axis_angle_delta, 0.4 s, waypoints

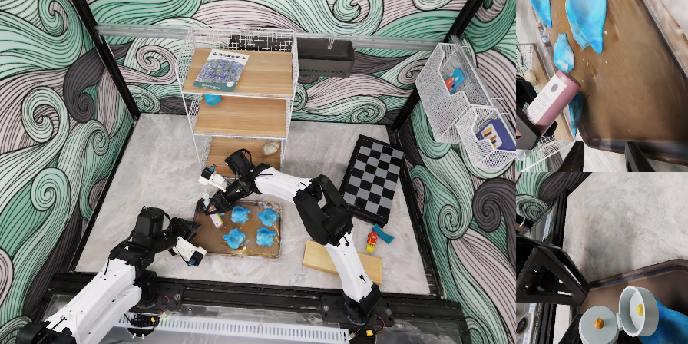R 258 157 82, -37 77 -52, 77 -5 -63, 27. L 197 199 51, 56 -50 -66, -51 42 -75, 35. Camera -132 -21 894, 56 3 -83, 6 -100 1

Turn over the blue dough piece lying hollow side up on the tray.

right position: -0.3 -5.1 4.3; rotation: 0.54 -0.84 -0.01 11.4; gripper: 0.0
left position: 3.4 -1.9 0.9; rotation: 0.30 0.18 0.94 8.2; gripper: 3.6
